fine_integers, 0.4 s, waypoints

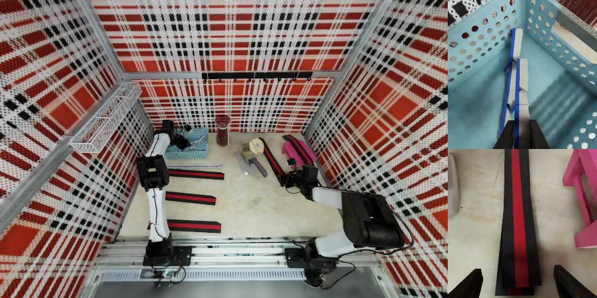R 385 -287 45, 72 21 -66, 28 -96 0, 76. L 596 305 74, 46 -42 -78, -66 -75 1, 15. Camera -43 58 798, 64 1 -77, 1 -100 0
38549,-28661,4498,-27311,-3855,-12422,7574,59649,30493,7428,25838,-9594,8935,1502

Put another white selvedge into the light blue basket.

38552,-28657,4532,-27338,-3833,-12401,7566,59730,30474,7734,25690,-9585,9154,3804
